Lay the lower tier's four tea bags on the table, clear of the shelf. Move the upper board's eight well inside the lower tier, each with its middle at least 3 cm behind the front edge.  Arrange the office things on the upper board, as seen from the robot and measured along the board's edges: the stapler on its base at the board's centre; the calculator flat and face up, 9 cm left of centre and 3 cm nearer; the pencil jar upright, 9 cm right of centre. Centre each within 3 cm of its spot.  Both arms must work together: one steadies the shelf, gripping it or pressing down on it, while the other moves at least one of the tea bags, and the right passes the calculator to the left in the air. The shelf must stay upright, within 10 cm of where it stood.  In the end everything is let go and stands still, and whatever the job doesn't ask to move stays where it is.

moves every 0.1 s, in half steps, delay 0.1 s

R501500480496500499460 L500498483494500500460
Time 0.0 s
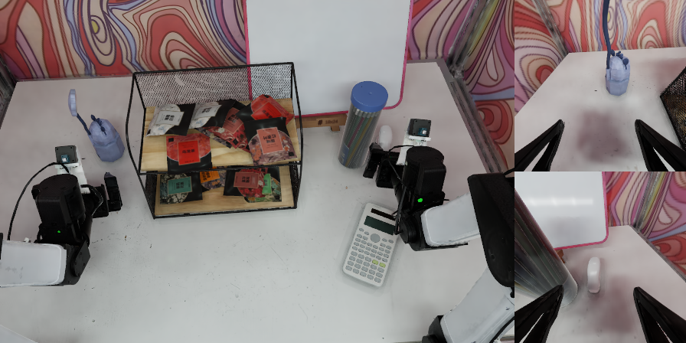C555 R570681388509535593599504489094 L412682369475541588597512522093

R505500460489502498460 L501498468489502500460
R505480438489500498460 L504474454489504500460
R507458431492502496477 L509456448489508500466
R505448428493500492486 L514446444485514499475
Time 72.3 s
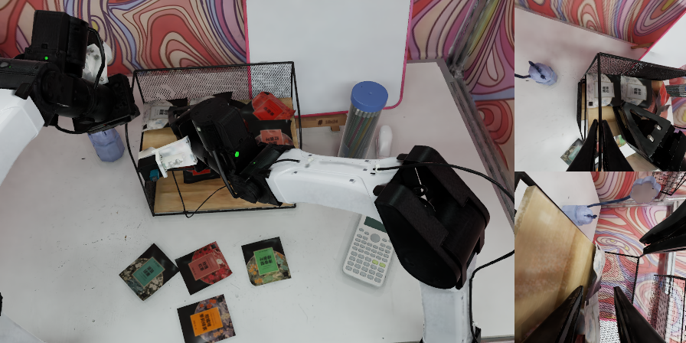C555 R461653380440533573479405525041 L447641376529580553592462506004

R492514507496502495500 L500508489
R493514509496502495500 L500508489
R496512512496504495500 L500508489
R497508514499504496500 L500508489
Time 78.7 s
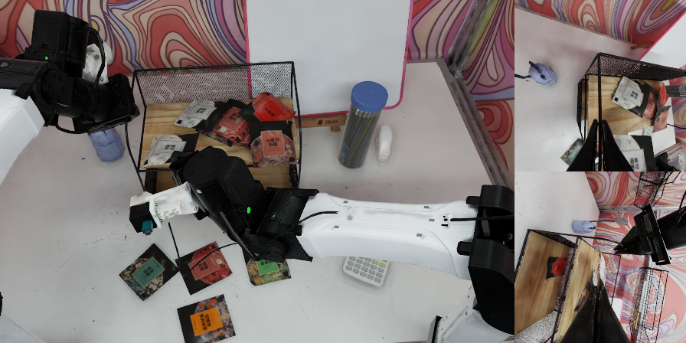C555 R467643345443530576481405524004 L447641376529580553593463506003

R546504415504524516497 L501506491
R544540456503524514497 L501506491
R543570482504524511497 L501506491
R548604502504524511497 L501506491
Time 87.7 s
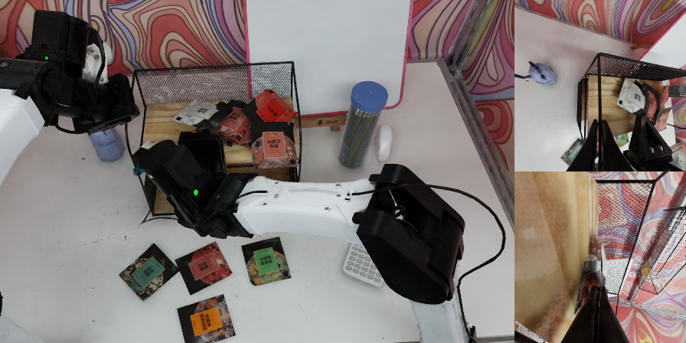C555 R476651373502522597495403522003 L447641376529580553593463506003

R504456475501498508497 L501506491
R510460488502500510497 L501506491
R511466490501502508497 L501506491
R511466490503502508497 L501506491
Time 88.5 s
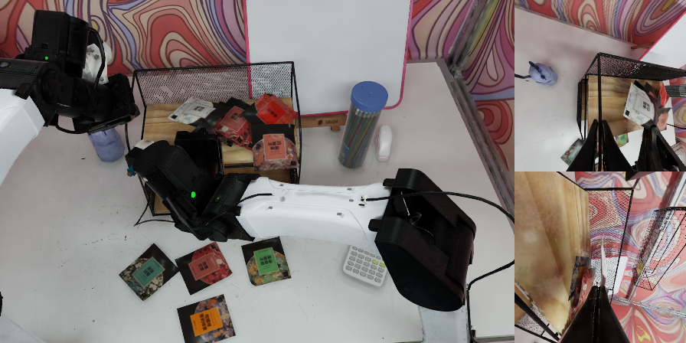C555 R477644371501521598499402521003 L447641376529580553593463506003

R497508497 L501506491
R497512499 L501506491
R498510501 L501506491
R498510501 L501506491
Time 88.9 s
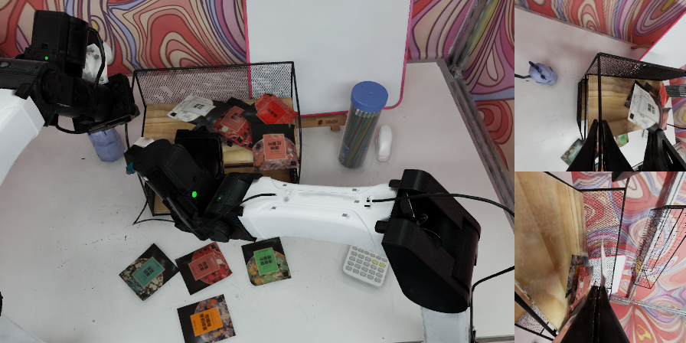C555 R476644370501521598499402521004 L447641376529580553593463506003

R498510501 L501506491
R498510501 L501506491
R498510501 L501506491
R498508501 L501506491
R498508501 L501506491
R498508501 L501506491
R498508501 L501506491
R498508501 L501506491
R498508501 L501506491
R500506500 L501506491
L501506491
L501506491
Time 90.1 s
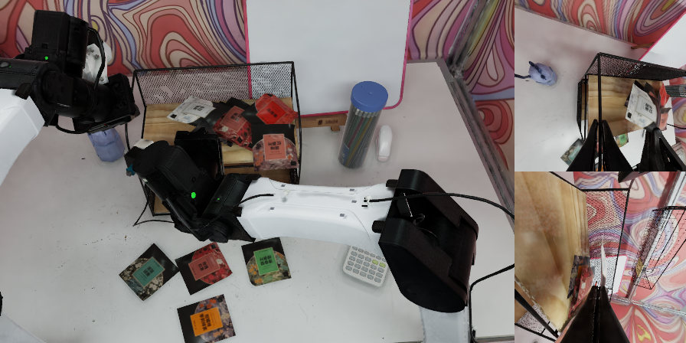C555 R476645370501521598498402521004 L447641376529580553593463506003

L501506491
R507484489 L501506491
R513466478499500496497 L501506491
R523464447500496500497 L501506491
R532458420502494506497 L501506491
R547454383504488511497 L501506491
R554458361504486511497 L501506491
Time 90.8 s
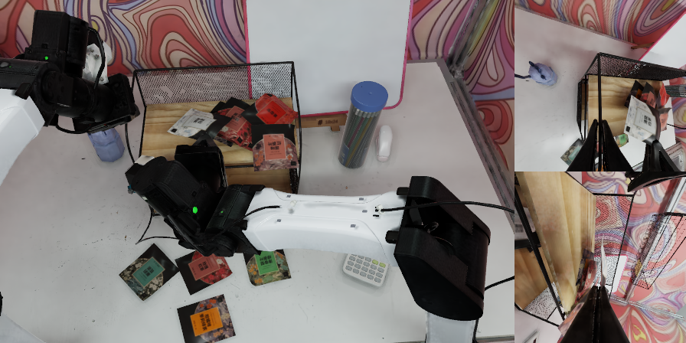C555 R478644359496523597493403522004 L447641376529580553593463506003

R554468361503484509497 L501506491
R551476371503486509497 L501506491
R540500400501490515497 L501506491
R533522422501492519497 L501506491
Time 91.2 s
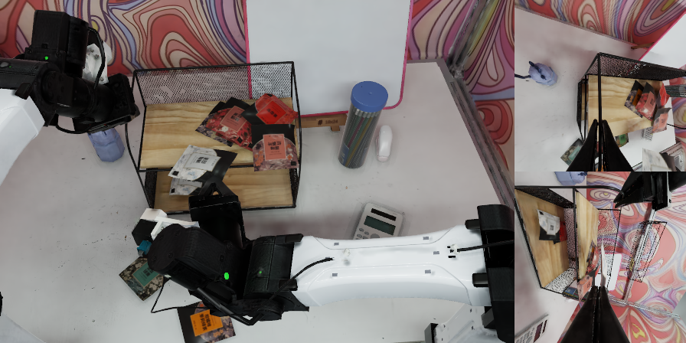C555 R483642335483521596494402521004 L447641376529580553593463506003

R528564460497496516497 L501506491
R524592485495498515497 L501506491
R524614502494500513497 L501506491
R519628506494500513497 L501506491
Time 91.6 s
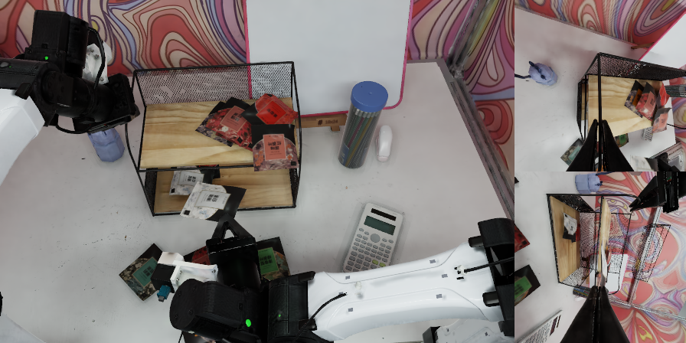C555 R488656329480523595493403522004 L447641376529580553593463506003

R510624511495498508497 L501506491
R504606518496496506497 L501506491
R489560545498494511497 L501506491
R479528570501494515497 L501506491
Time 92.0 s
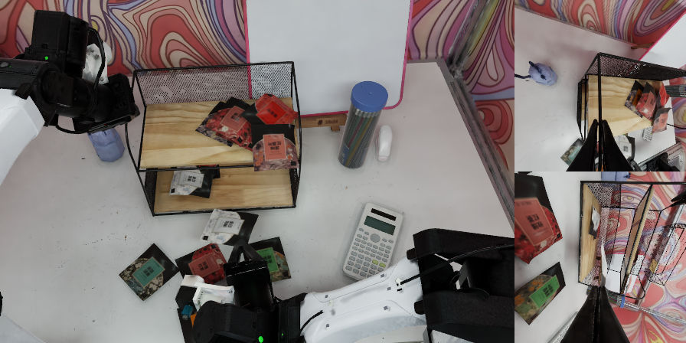C555 R492678331480526595488404524003 L447641376529580553593463506003

R470502598504494516497 L501506491
R465488613507492514497 L501506491
R464484616506490511497 L501506491
R462480616508488510497 L501506491
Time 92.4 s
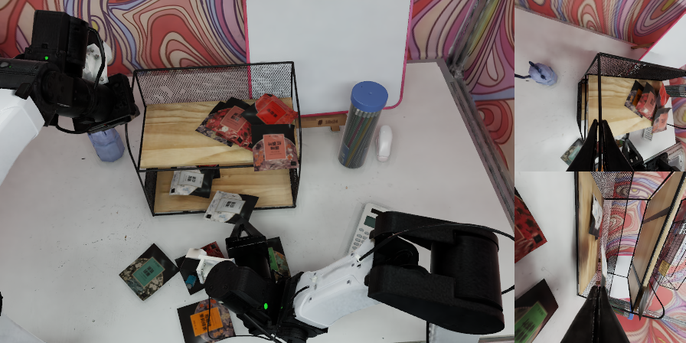C555 R491682349483525595491403524004 L447641376529580553593463506003

R461490610501488508497 L501506491
R468508603496490506497 L501506491
R476520579480492503497 L501506491
R480524556468494501497 L501506491
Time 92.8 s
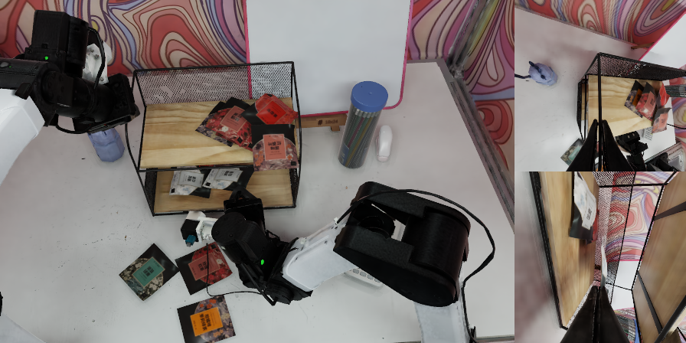C555 R489684366483527595492404526004 L447641376529580553593463506003

R485514533470494500497 L501506491
R490508519476496498497 L501506491
R496506508484496497497 L501506491
R497498503490498502497 L501506491
